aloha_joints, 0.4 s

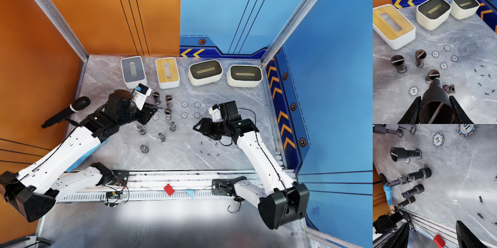R joints 22 78 57 -47 -33 36, 242 -116 150, 11 61 -78, -10 -78 -62, 62. L joints -29 69 55 -26 10 -9, 300 108 211, 58 -51 -64, -49 -84 23, 37. Camera 15 -35 849, 34 -2 -94, 9 -99 5
[-0.499, 1.203, 0.953, -0.453, 0.168, -0.161, 0.40, 0.378, 1.357, 0.993, -0.825, -0.569, 0.625, 0.66]

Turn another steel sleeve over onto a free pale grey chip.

[-0.517, 1.650, 1.358, -0.929, -0.007, -0.042, 0.25, 0.545, 1.600, 1.017, -0.951, -0.163, 0.425, 0.67]
